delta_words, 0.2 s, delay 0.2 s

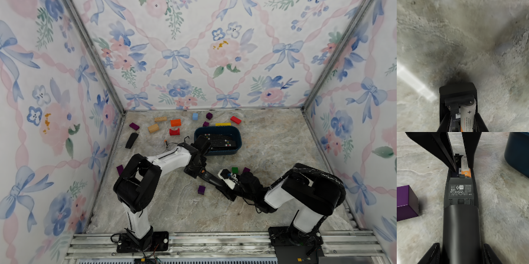R 86 863 348, -72 51 48, 55 0 83, 39. L -20 849 416, 13 97 20, 52 -24 82, 22. Camera 882, -2 80 61, 100 2 0

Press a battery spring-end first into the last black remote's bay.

R left 1 near 1 ccw 1 close 39 L right 1 up 23 away 2 tipnear 5 tipleft 3 open 1
